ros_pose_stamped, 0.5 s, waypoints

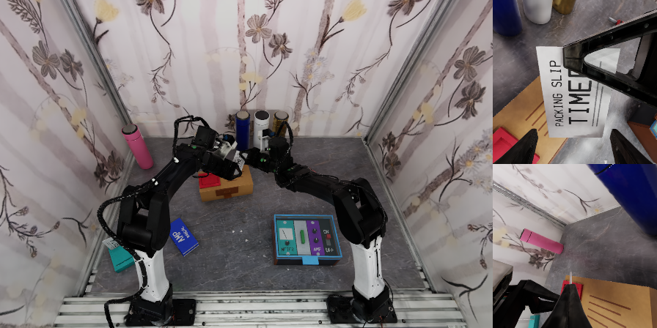R 493 59 181, 59 74 -31, 30 -56 -77, 1. L 436 100 151, 30 -57 -77, -58 -74 32, 74. Camera -116 62 882, 62 -2 -78, -1 -100 1
right_pose: {position: {x: 0.4931, y: 0.0591, z: 0.1812}, orientation: {x: -0.809, y: 0.020, z: -0.355, w: 0.468}}
right_gripper: {position: 0.0011}
left_pose: {position: {x: 0.4365, y: 0.0996, z: 0.1514}, orientation: {x: 0.903, y: -0.258, z: 0.237, w: 0.247}}
left_gripper: {position: 0.0738}

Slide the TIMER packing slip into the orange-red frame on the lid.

right_pose: {position: {x: 0.4931, y: 0.0591, z: 0.1813}, orientation: {x: -0.809, y: 0.020, z: -0.355, w: 0.469}}
right_gripper: {position: 0.0000}
left_pose: {position: {x: 0.4348, y: 0.0971, z: 0.1420}, orientation: {x: 0.905, y: -0.262, z: 0.233, w: 0.242}}
left_gripper: {position: 0.0739}
